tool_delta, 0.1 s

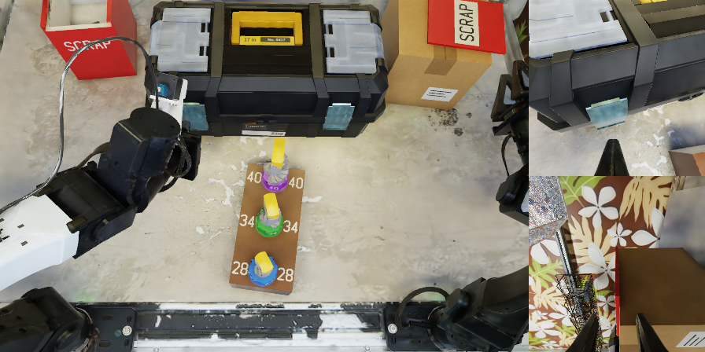R 430 562 399, -9 0 100, 0 100 0, 32. L -116 575 298, 21 59 78, 96 0 -26, 0. Camera 721, 2 94 35, 100 -2 0

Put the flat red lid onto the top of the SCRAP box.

R495500500502487500501 L500500500500500500500
